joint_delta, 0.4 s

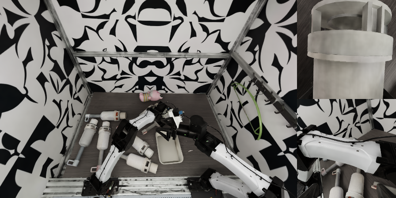R joints 35 59 47 -2 -33 13, 233 -32 305, 37 91 -20, 84 -42 -34, 79. L joints -41 138 113 -36 4 13, 428 -86 36, 31 -36 -88, -81 -59 -5, 72. Camera -91 66 900, 65 -5 -76, -3 -100 4

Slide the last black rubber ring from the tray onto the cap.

R500500500500500500501 L499500501491497499515
